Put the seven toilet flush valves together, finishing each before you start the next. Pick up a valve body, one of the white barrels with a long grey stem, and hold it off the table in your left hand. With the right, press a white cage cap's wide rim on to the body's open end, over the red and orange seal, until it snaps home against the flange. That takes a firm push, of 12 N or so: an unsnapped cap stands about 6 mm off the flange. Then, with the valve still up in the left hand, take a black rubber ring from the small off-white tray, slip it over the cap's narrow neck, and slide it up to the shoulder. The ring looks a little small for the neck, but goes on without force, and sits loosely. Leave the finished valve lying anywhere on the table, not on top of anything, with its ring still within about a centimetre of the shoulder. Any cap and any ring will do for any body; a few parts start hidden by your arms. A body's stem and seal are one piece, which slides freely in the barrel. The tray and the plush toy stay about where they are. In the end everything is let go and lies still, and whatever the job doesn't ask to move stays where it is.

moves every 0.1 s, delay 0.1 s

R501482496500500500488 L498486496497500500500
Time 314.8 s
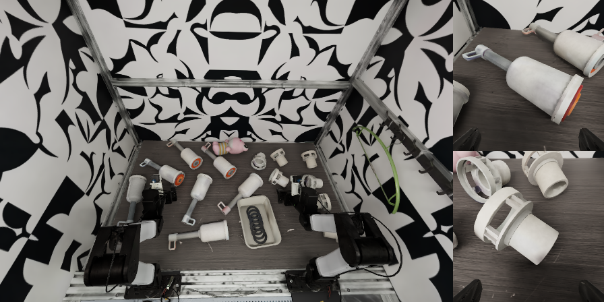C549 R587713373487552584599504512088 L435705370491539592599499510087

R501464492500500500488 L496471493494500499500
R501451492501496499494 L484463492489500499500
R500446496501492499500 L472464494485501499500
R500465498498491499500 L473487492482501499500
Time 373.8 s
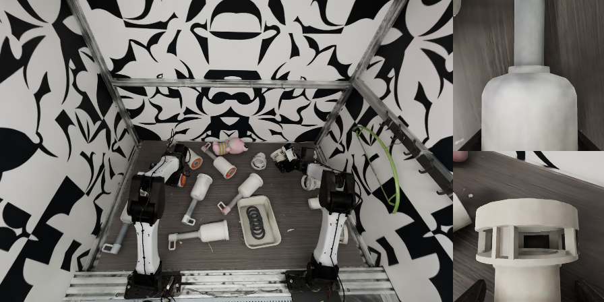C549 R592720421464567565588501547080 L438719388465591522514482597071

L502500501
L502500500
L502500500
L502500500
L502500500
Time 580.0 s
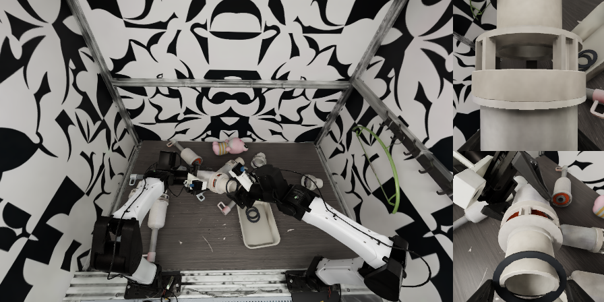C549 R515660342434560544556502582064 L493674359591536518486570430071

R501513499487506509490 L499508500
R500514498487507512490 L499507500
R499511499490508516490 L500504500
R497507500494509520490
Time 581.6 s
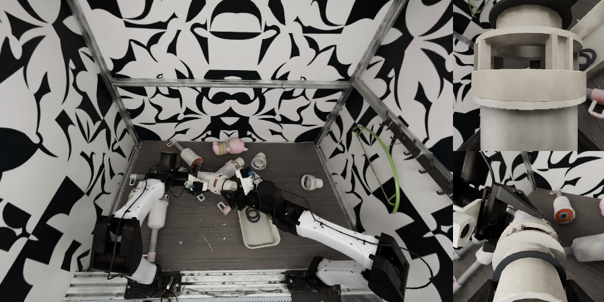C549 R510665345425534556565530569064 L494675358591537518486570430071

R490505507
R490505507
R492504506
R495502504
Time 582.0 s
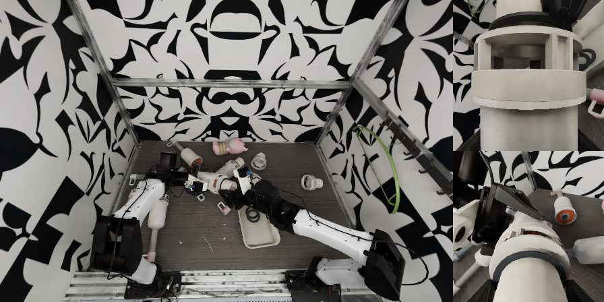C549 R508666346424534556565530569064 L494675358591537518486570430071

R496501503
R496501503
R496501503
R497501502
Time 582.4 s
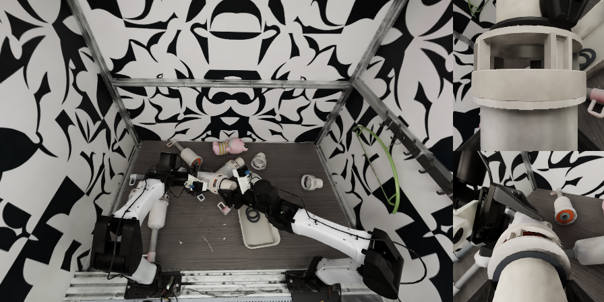C549 R507666347425534556565531569064 L493676358591537519486570429071

R499501501
hold
hold
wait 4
R500500500500500501517
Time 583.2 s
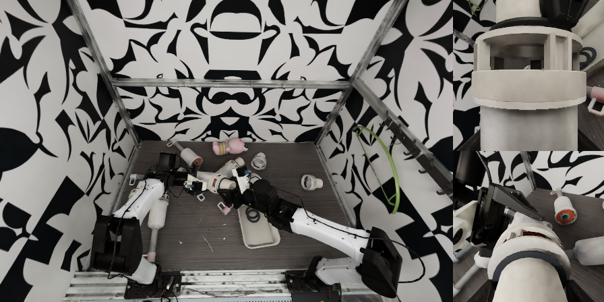C549 R507666347425534556565531569064 L493676359591537519487569429071

R500500500500500501517
R500500500500500500513
L497499502
R502502499 L497499502
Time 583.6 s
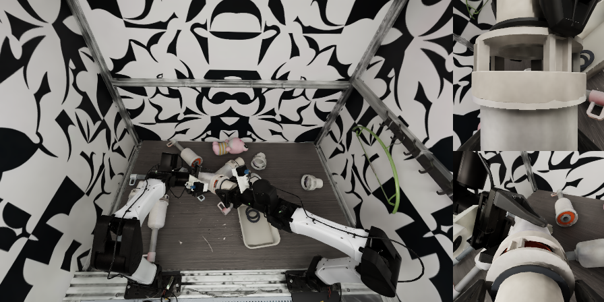C549 R506666348424533556565532569080 L495676358591537517485569430071

R501502499 L497499502
R513496491 L497499502
R525490483 L497499502
R532487479 L498499502
R540488479499498496500 L495504503499499502490
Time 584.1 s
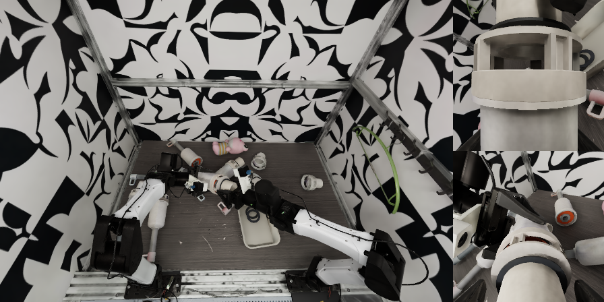C549 R509663345424532557565532569080 L494676358591537518485569429071

R543497483497495491500 L493508504498499503490
R547508485495493486500 L490513505497499504490
R535513486495493486500 L492514503496500504490
R533513489496490485500 L502515488494499506490
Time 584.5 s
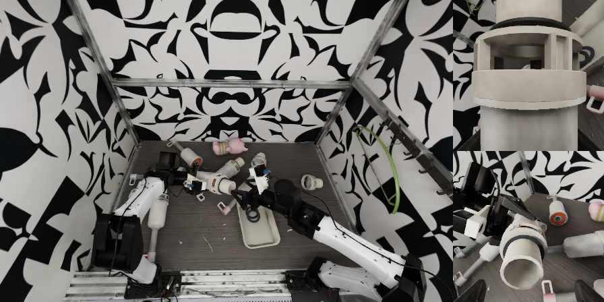C549 R522657342425534556565529570080 L492677359591538518485568428071

R535511494496489485500 L511515474492499509490
R545509499497488484500 L517517463490498512490
R534506494498488487500 L514514466491498511490
R531507491497485487500 L509515467491496512490
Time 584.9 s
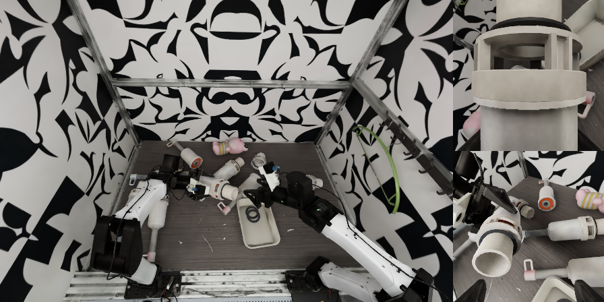C549 R534660345428546552566523571080 L496680352589544513480563425071

R533510492497484487500 L505520466490495513490
R540512498496485486500 L506526460488494515490
R531514496495487488500 L505521467490495513490
R528516493494484488500 L501522468490495513490
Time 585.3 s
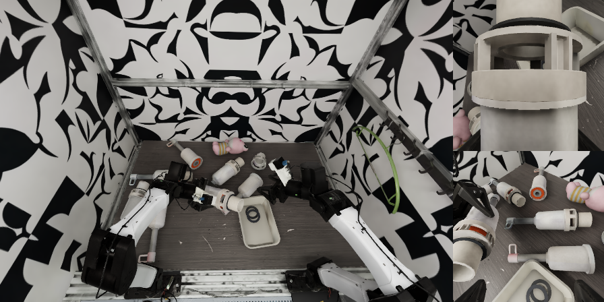C549 R546660348430554547563515576080 L500683341584553510475554420071

R530516494494484487500 L498524467490494514490
R537515499495484487500 L498529461489494515490
R528514495495486490500 L498524467491495513490
R527515493495485490500 L495525469491495513490
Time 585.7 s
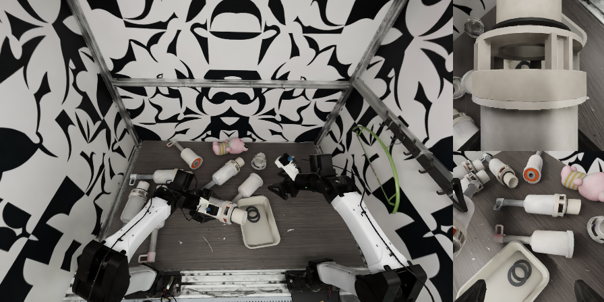C549 R557663352435565540558509581080 L502687330578562505470544415071

R529514493494485489500 L492528470491494514490
R537513500494485488500 L492533463490494516490
R529512496494487491500 L492527469492495513490
R528515494494487491500 L489528472492495513490
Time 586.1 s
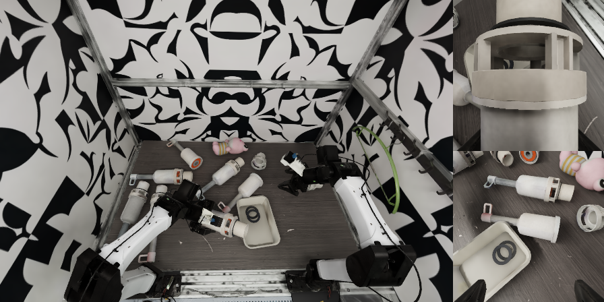C549 R567666357440573533551504586080 L502693320571570500467533412071

R530516493493487490500 L486531474492494514490
R538516500493488488500 L485537469491495516490
R531515498493490490500 L487531473493496513490
R530517495492489489500 L485531480494496513490
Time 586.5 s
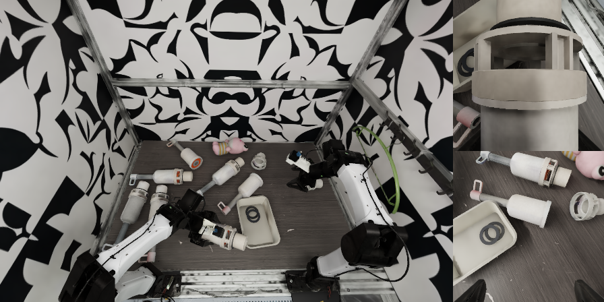C549 R577669362445580527543499590080 L500701311564577494466521408071

R532516495492489489500 L484531485495495512490
R538517500492488487500 L482536484494496513490
R532516497492491490500 L484531487496497511490
R530518495491490490500 L489527492498498509490
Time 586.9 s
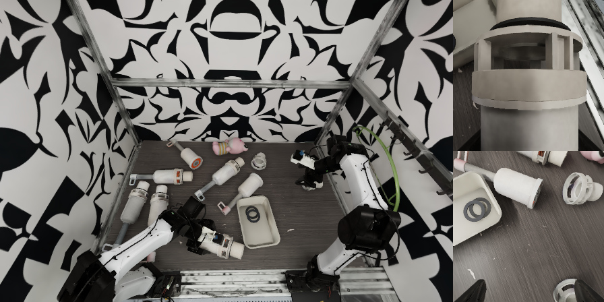C549 R587673367454586522535495594080 L497708305557581490467511406071

R531518495491490489500 L492526498500498507490
R537518500491489488500 L493528499500499506490
R531517496491492491500 L493525500501499505490
R531519495490491490500 L494521500502499504490
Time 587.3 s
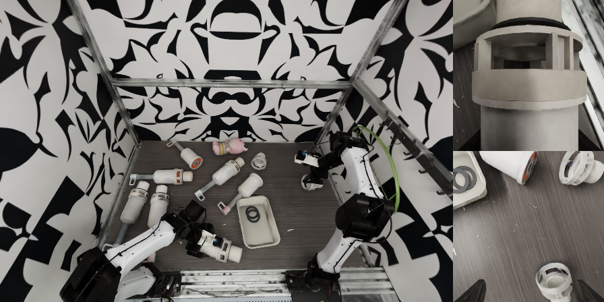C549 R597678372464592518526491596080 L495713303554583487467507406071

R532520495490491490500 L495518501503499504490
R536521499490490488500 L495518500502500504490
R530520495490492491500 L495516500502500504490
R530521494489491491500 L494514500502500504490
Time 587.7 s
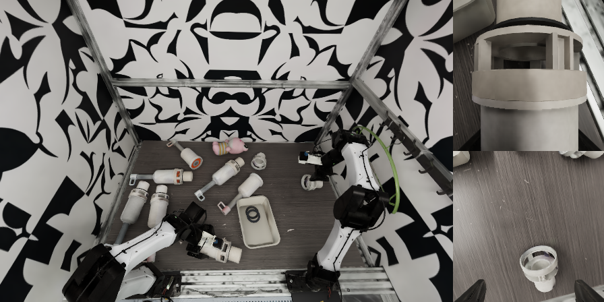C549 R607683377475596515518490598080 L495716304554583488468508406071

R530522495489491490500 L494511499502500504490
R535524499490490488500 L494511498502500504490
R528523493489492491500 L494511497501500505490
R528526493489492491500 L493511497501500505490
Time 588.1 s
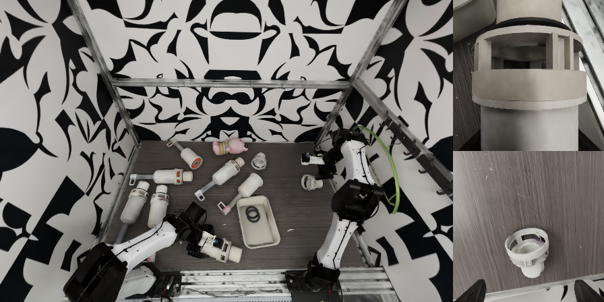C549 R616688382486598511509490599080 L496717304555583489468508406071

R528526495490492491500 L494509498501499504490
R529526497491492490500 L496506500
R527526497491492491500 L497504500
R519519493492494494500 L497504500
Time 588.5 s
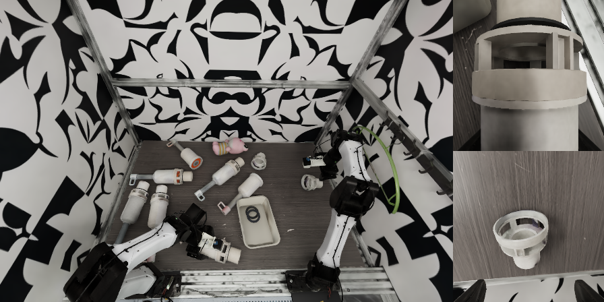C549 R624695385496600507501493600080 L495719304553584489468508406071

R514517491493495495500 L497503500
R511517489493496496500 L497503500
R509520488492496497500 L497503500
R507520486491497498500 L497503499
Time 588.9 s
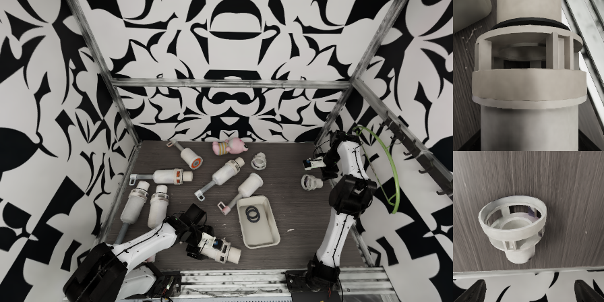C549 R628699387503600507497493600080 L495719304553584490468508406071

R506520486491497499500 L498503499
R504521485491497499500 L498503499
R504523484490497500500 L498503499
R503523484490497500500 L498503499
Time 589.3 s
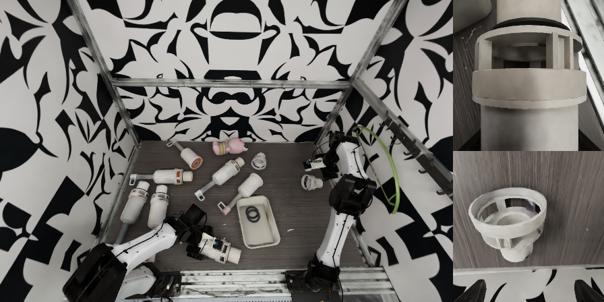C549 R630701388507599508494493600080 L495719303553584490468509406071

R502519484491498500500 L498503499
R501517483490498501500 L498503499
R500515482490498502500 L497503499
R499512483491499502500 L497503499
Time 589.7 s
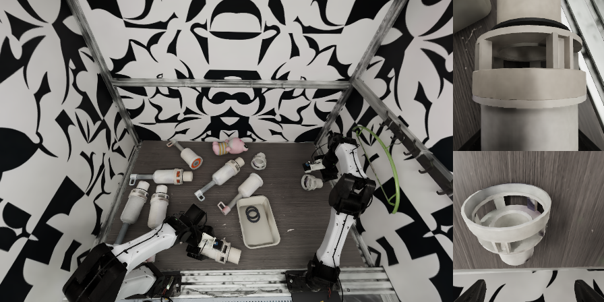C549 R631703388509599507493493600080 L495719303553584490468509406071

R498512483491499502500 L498503499
R498512483491499502500 L497503499
R498512483491499502500 L497503499
R498510485492499502500 L497503499
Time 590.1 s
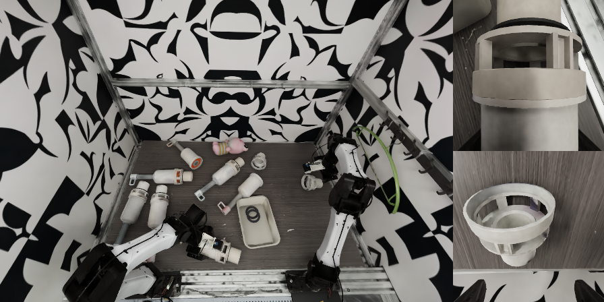C549 R631705387509599505492495600080 L495719303553584490468509406071

R499505489495500502500 L497503499
R500501494 L498502499
R501499497 L497503499
L497503499
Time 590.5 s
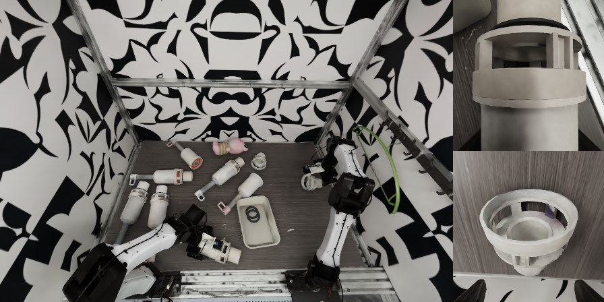C549 R631707384508600500492501600080 L495719303553584490468509406071

L497502499
L497502499
R499498501 L498502499
R499498501 L497502499
R499498501 L498502499
R499498501 L498502499
R499498501 L498502499
R500498502 L498502499
R500497502 L498502499
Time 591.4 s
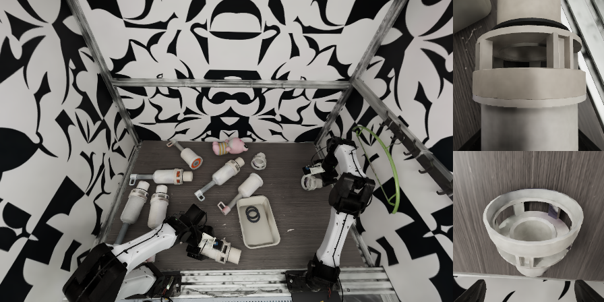C549 R631707384507600499492502600080 L495719303553584490468509406071

R500497502 L498502499
R500497502 L498502499499500501514
R500497502 L498502498499500501512
R500497502 L499501499499500501509
R500497502 L504493501
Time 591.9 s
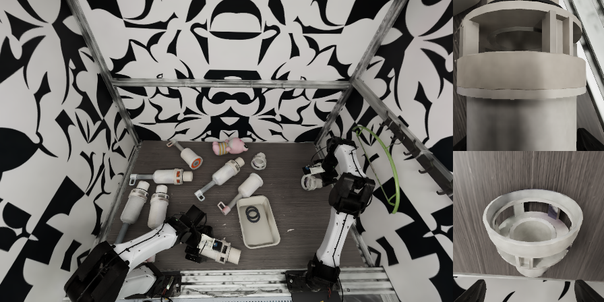C549 R631707384507600499492502600080 L493721303549586489468507406083

R500497502 L507491503501501496500
R501497502 L507491503501501496500
R503506502501499497500 L502477503500501496500
R506515503501498495500 L498463503500501497500
